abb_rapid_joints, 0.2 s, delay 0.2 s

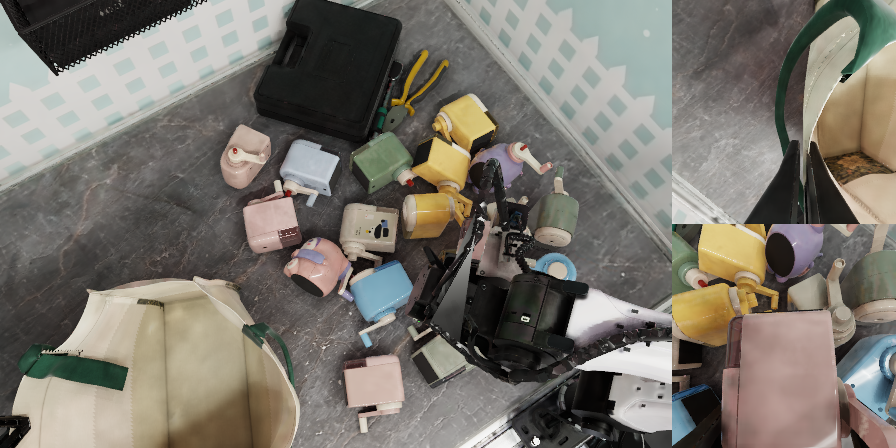R joints 35 70 42 -54 37 77, 220 -273 106, 42 -43 -80, -70 -71 2, 78. L joints 11 100 93 -79 30 40, 340 293 197, 16 -46 -87, -49 -81 34, 3. Camera 160 1 820, 29 -18 -94, -53 -85 0
T_ROB_R: MoveAbsJ [34.8,70.0,41.7,-54.0,37.2,76.7], vmax, fine, tool0;
T_ROB_R: g_MoveTo 78.4;
T_ROB_L: MoveAbsJ [11.3,99.6,92.6,-79.0,30.2,39.5], vmax, fine, tool0;
T_ROB_L: g_MoveTo 3.3;

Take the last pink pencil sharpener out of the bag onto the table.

T_ROB_R: MoveAbsJ [34.8,70.9,39.9,-51.5,35.4,77.4], vmax, fine, tool0;
T_ROB_R: g_MoveTo 72.4;
T_ROB_L: g_MoveTo 0.0;
